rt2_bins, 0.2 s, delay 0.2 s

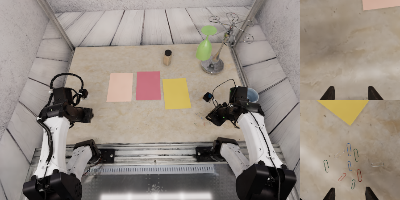R 175 -283 86, 31 26 -91, 64 -77 0, 40. L 179 329 110, 35 -5 -94, -13 -99 0, 40. Camera -122 9 825, 47 1 -88, -1 -100 -2

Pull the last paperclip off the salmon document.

1 128 128 128 128 128 128 147 128 128 128 128 128 128 148
